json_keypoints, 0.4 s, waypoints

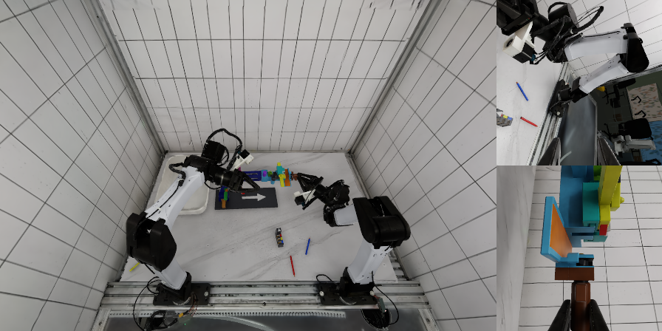R 422 -169 182, 72 69 5, -3 -4 100, 14. L 266 36 318, -24 -94 -25, -47 -11 88, 26. Camera -120 61 893, 65 0 -76, 0 -100 0
{"right": {"points": [334.7, -251.7, 176.3, 422.0, -168.4, 164.8, 421.0, -169.7, 199.0]}, "left": {"points": [294.8, 148.5, 348.6, 255.1, 33.3, 338.7, 276.8, 38.6, 298.3]}}

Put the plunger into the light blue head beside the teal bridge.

{"right": {"points": [336.8, -252.9, 171.3, 425.5, -171.6, 171.2, 424.0, -172.3, 191.2]}, "left": {"points": [294.8, 148.5, 348.4, 255.0, 33.4, 338.6, 276.6, 38.5, 298.4]}}
